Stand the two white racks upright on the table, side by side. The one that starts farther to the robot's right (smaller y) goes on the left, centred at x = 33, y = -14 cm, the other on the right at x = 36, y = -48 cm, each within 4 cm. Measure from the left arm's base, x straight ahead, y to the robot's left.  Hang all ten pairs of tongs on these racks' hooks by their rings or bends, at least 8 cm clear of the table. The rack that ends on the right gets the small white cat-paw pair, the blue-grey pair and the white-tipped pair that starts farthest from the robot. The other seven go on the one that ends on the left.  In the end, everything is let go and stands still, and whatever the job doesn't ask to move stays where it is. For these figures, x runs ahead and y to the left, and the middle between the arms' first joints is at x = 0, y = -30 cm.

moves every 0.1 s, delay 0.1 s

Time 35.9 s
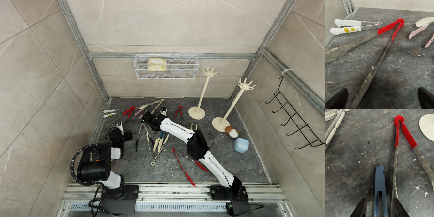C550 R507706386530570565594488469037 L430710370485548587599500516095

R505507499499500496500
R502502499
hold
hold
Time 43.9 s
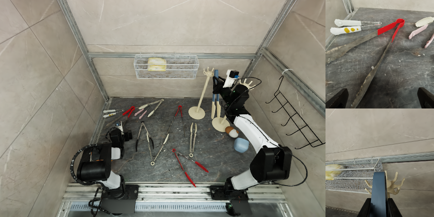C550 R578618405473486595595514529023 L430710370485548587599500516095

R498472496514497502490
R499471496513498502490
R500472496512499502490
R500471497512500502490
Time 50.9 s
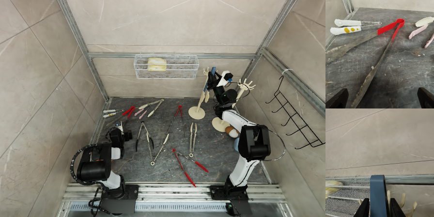C550 R575617416472454584593508535030 L430710370485548587599500516095

hold
hold
hold
hold
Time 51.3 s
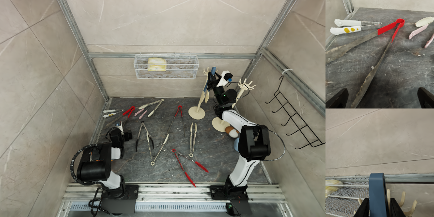C550 R575617417471456585593508535030 L430710370485548587599500516095

hold
hold
R499498499
R499498499
R500498499
R500498499
R500498499
R500498499
R500498499
R500498499
R500498499
R500498499
R500498499
hold
R500498499
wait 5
R505497485 L500500500500500500460
R510496471 L500500500500500500460
R509498473 L500500500500500500463
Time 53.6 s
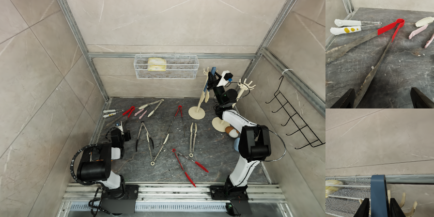C550 R575616415471455585593507535030 L430710370485548587599500516066

R505502475498501500500 L504492512501503501483
R499510479494501500500 L508483524501505502491
R496520483491501500500 L510479529502507502500
R494520484489501499500 L513484535500509502500
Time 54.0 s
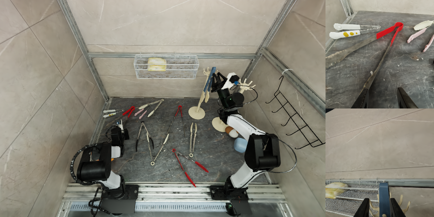C550 R577612404472454584593506535030 L431706374486546588599501515039

R490521486488501498500 L516497535496509501500
R489526488487502497500 L518504537494510501500
R489528490486502497500 L521504537494510501500
R490531491485502496500 L522503537494510501500
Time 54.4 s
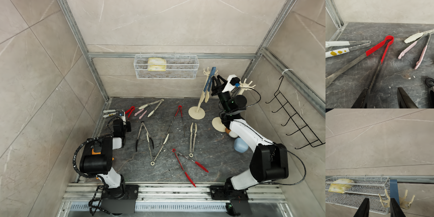C550 R574611397470459586593506535030 L435702387493546589600502507039

R490533492484502496500 L523504536493510500500
R489534488483501495500 L525506535493511500500
R488536486483500494500 L527508533492510500500
R487538485482500494500 L528510531491510501500
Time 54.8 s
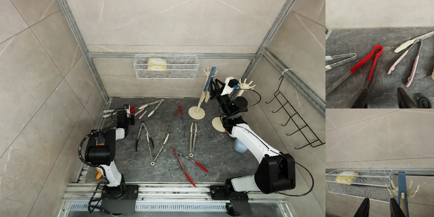C550 R570613390468468589593506536030 L442702400501549587600502498039

R485542482481499492500 L531511530490511501500
R483545478479499491500 L532510530490511501500
R483548477478499490500 L531511528490511501500
R484549475477498489500 L534513524489512501500
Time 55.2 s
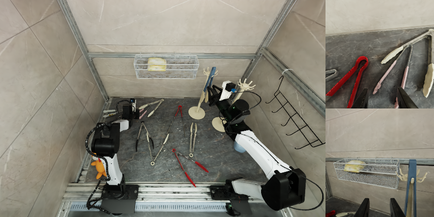C550 R564616381463481591592504538030 L451702412509553584599502488039

R485552474476498488500 L537514521488513502500
R486555474476498488500 L538514519488514502500
R486557473476497487500 L541515515487515502500
R487557472476497487500 L541517511487515502500
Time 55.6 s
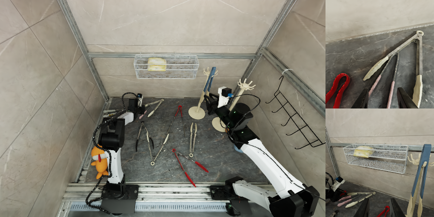C550 R559622370457498590590502543029 L462702422518559579597502476039

R489555474477498487500 L540519507487514503500
R492547482481499490500 L529518501489511503500
R495541486484500491500 L525518498490509503500
R497535488486500492500 L521517496491508502500
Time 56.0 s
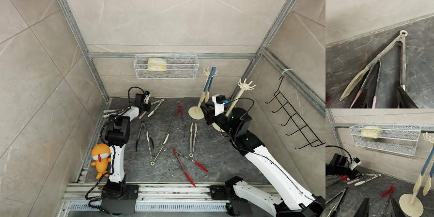C550 R555631360453517587588501547029 L474704426526565571593502464039

R496530487488499493500 L520514499492508502500
R497524488491499494500 L518513498493507502500
R498520491492500494500 L517512498494506502500
R498518493493500495500 L515511497495506502500
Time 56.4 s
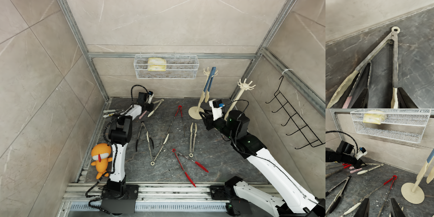C550 R554636355453527584587501549029 L479707427529569566591501459039

R498516495494500495500 L513510498495505501500
R498513495495500496500 L512510498495505501500
R497511495496500497500 L512509499496505501500
R497509496496500497500 L512509498496504501500
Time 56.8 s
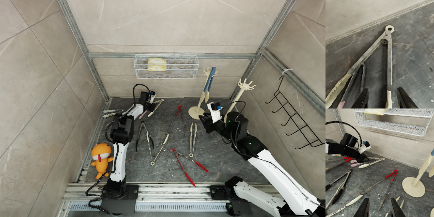C550 R553640352452533582586500550029 L482708427530571563590501456039

R498508499497501498500 L509509497496504501500
R499507502497502498500 L506508497497503500500
R500506503 L504508498497502500500
R500505503 L503507498498502500500
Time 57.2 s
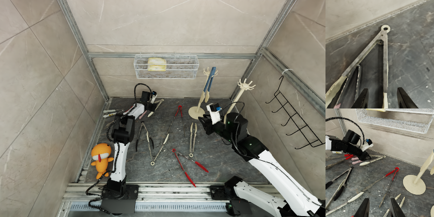C550 R553641351452535581586500551029 L484708427531572562589501454039

R499505504 L503507499
R499505504 L503507499
R499504504 L503506499
R499503503 L502504499
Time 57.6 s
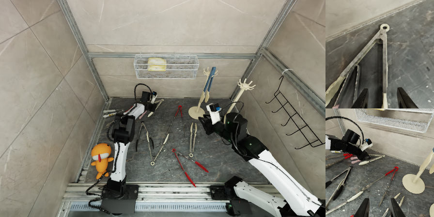C550 R553641351453536581587500550029 L484709426531573561588501453039

R499502502
L501498500
hold
hold
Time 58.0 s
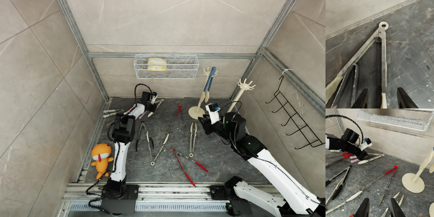C550 R553642352454537581587499550029 L485710426532574560588500453039

hold
L502501502
L503503504
L504504505
L504507504
L503508504
L503507504
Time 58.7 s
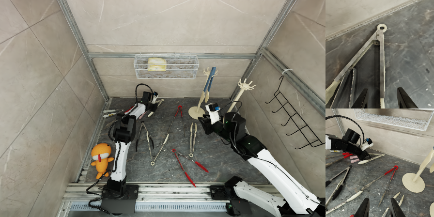C550 R553642352454537581587500549029 L486711427532573560588501452039

L502506505
L502506506
L502506505
L502507505
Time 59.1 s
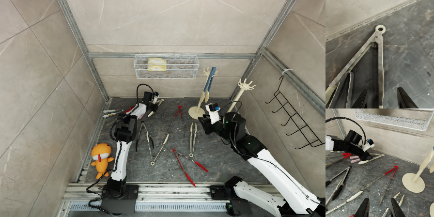C550 R553642352454537581587500549029 L488712429533573560587501451039

L502508504499499501500
L501508504
L500509504
L499510504
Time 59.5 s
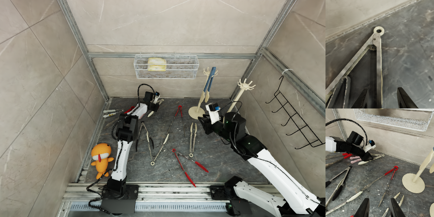C550 R552642352454537581587500549029 L490714430533573560587501451039

L499509504
L499510504
L499510505
L499509505
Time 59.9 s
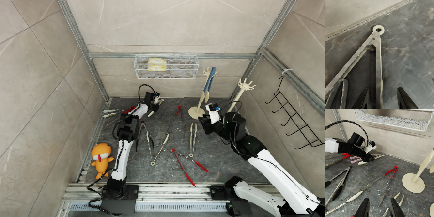C550 R552642352454537581587500549029 L490716431533573559587501450039

L499509505
L499509505
L499508505
L499509505
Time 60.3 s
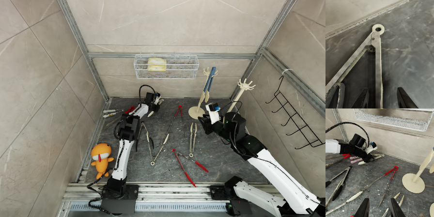C550 R552642352454537581587500549029 L491718433534573559587501450039

L499509505
L499509505
L499509505
L499510505
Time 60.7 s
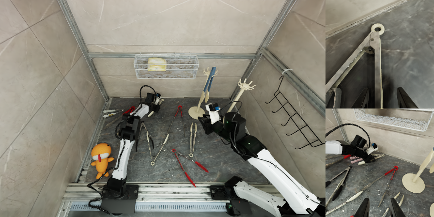C550 R552642352454537581587500549029 L492721434534573559587501450039

L499509505
L497509503
L497510502
L496509502
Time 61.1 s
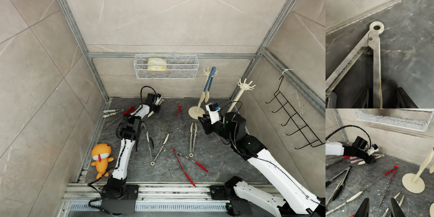C550 R552642352454537581587500549029 L492723434534574559586501450039

L496512502
L496515501
L496517501
L496520499
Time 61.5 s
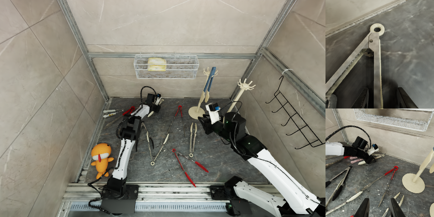C550 R552642352454537581587500549029 L492723435534572560586501450039

L495523498498498501500
L495525497497498501500
L494525495496497501500
L494525494495497501500
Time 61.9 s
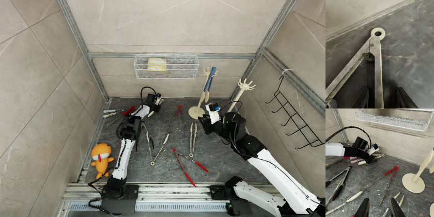C550 R552642352454537581587500549029 L493722437535570562586501450039

L494525493495497502500
L493525493495498502500
L493525492495498502500
L493525492494497502500
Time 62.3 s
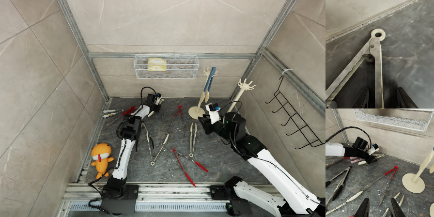C550 R552642352454537581587500549029 L493722437535570562586502450039

L493524492494497502500
L500500500500500500500
hold
hold
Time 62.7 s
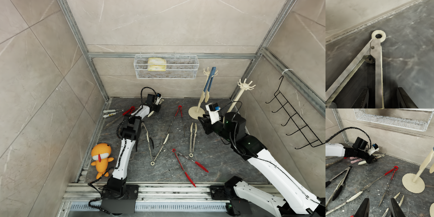C550 R552642352454537581587500549029 L493722438535569563587501450039

hold
L499500500500500500461
L499499500500500500461
L499499500500500500483
L500499499499500500493
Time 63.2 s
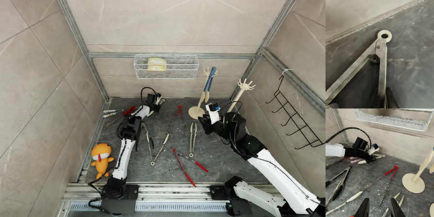C550 R552642352454537581587500549029 L493722438535569564587502451007

L500499499499500500493
L499499499499500500493
hold
hold
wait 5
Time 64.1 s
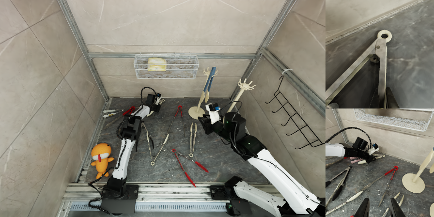C550 R552642352454537581587500549029 L493722438535569563587502451007

L498485494
L495470490
L495451482501499501493
L497432476503498502493
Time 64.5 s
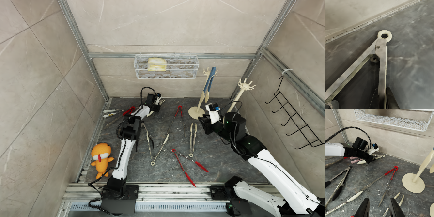C550 R552642352454537581587500549029 L493722436534571562587501451008

L508437473505496502493
L519441477509494500493
L531448479512494499493
L527453490513494497493
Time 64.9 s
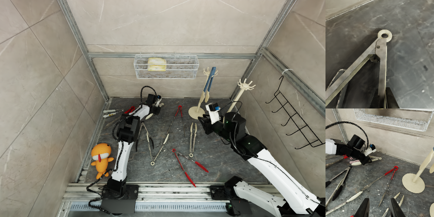C550 R552642352454537581587500549029 L493718422528579555588501453007

L525455494515493496493
L523454496517491494493
L522455492517490494493
L518455498516491494493
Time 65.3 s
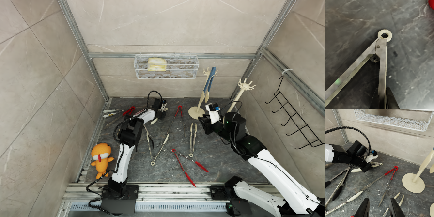C550 R552642352454537581587500549029 L501720411525581554589502455007

L524462498516491493493
L523468498516490492493
L520471498516490492493
L516477505514492493493
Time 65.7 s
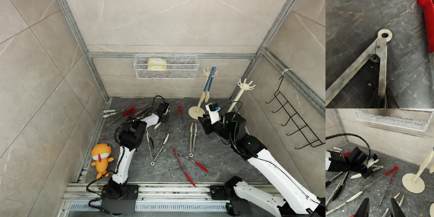C550 R552642352454537581587500549029 L507721405522578558592504461007

L511482512512495493493
L506485517511496494493
L505488519511497495493
L505491519510497495493
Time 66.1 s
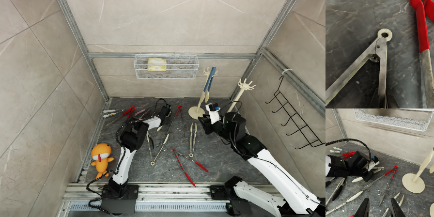C550 R552642352454537581587500549029 L510721404522576561593503464007

L504492518509498496493
L503494516508498497493
L502495515507498497493
L502497514506498498493
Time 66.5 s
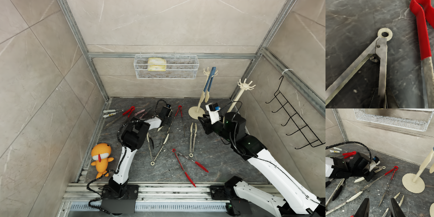C550 R552642352454537581587500549029 L511722406523573564593502465007

L501498512505498498493
L500498511505498498493
L499498509504498498493
L499498508504498499493
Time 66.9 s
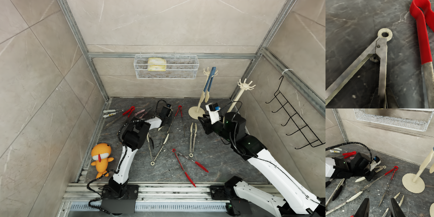C550 R552642352454537581587500549029 L512723407523572565594502465007

L499498508504498499493
L499498508504498498493
L499498507504498499493
L499498507503498499493
L498498506503499499493
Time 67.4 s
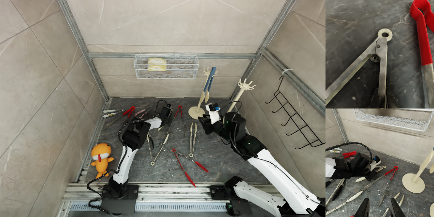C550 R552642352454537581587500549029 L512723408523571566594502465007

L498498505503499499493
L498498504
L498498503
L498498501
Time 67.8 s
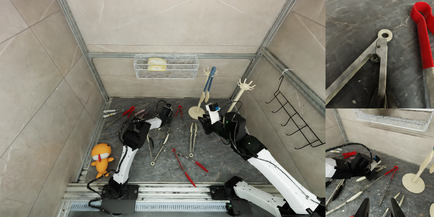C550 R552642352454537581587500549029 L512723409523570567594502466007

L498498501
L498498501
L498498501
L499498500
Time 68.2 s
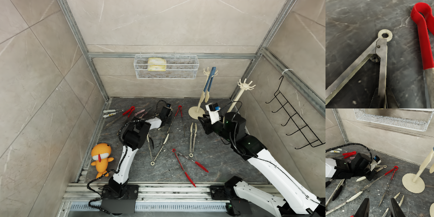C550 R552642352454537581587500549029 L512723409523570568594502466007

hold
hold
hold
L499499500500500500526
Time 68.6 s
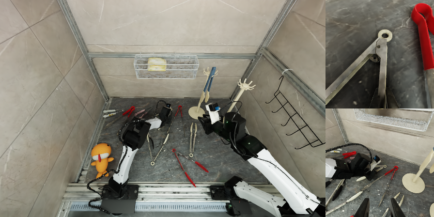C550 R552642352454537581587500549029 L512723410523569568594502466007

L499499499499500500526
L500499499499500500520
L504499497
L504499497
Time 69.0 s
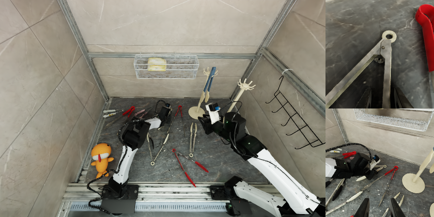C550 R552642352454537581587500549029 L511722410522569569594502467032

L504499497
L504499497
L503499498
L502499498
L502499498
L501499498
L501500499
hold
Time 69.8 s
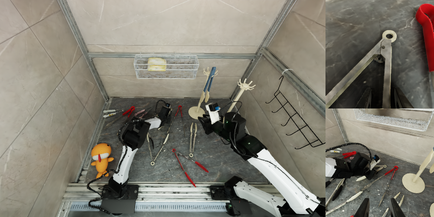C550 R552642352454537581587500549029 L511722410522569569594502467032

hold
L500488495
L498476491
L496462488500501500500
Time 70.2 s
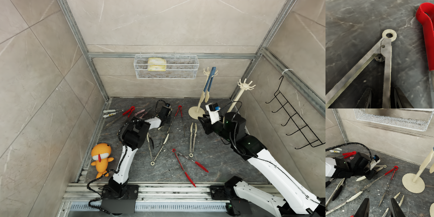C550 R552642352454537581587500549029 L510722409521571567594503467032

L496448489502502499500
L497449502503508498500
L497459511502513499500
L499474514502513499500
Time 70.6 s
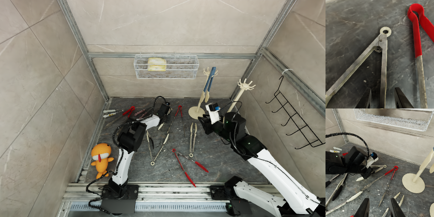C550 R552642352454537581587500549029 L509714404523575562593502463032

L495481517502514500500
L496487516501514500500
L499488517501515499500
L501491516503512499500
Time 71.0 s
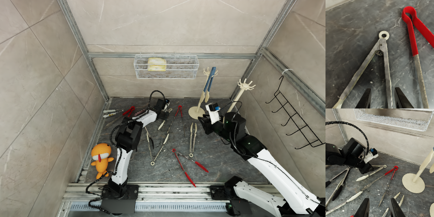C550 R552642352454537581587500549029 L507709406530577556588501452032

L500497513502512499500
L498499511501513499500
L497496514501515499500
L497494515502512498500
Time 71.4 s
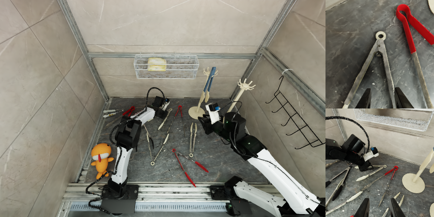C550 R552642352454537581587500549029 L506709407536579549582499442032

L499494513504509498500
L503496510504506498500
L505497510505504498500
L505496512505502498500
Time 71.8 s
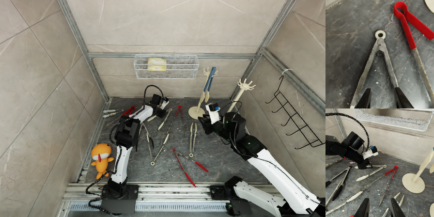C550 R552642352454537581587500549029 L504709408539580545577498437032

L504495513506502498500
L503494513506501498500
L502493511505501498500
L501493509504500498500
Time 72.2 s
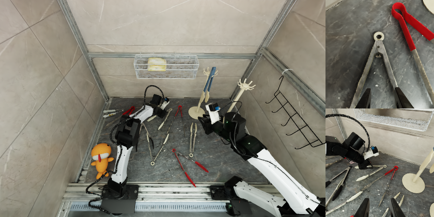C550 R552642352454537581587500549029 L505709409541579545576498435032

L500495506503499499500
L499499502
hold
L499502499
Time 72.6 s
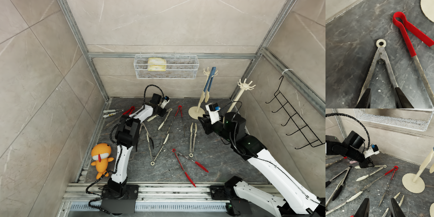C550 R552642352454537581587500549029 L506707411542577548576500435032

L499502498
L499503498
L499503498
L499502498
L499502498
L499502498
L499503498
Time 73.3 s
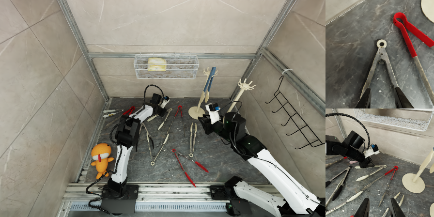C550 R552642352454537581587500549029 L506707412542577549576500435032

L499502497
L500502497
L500501498
hold
